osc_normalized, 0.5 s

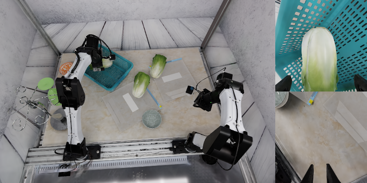R 201 -336 164, 16 29 -94, 87 -49 0, 23. L 563 212 117, 48 -6 -88, -88 -6 -47, 96. Camera -96 2 912, 46 -3 -89, -6 -100 0

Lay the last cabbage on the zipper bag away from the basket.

[0.000, 0.000, 0.000, 0.000, 0.000, 0.000, 0.51, 0.165, -0.001, -0.230, 0.047, 0.012, 0.045, -1.00]
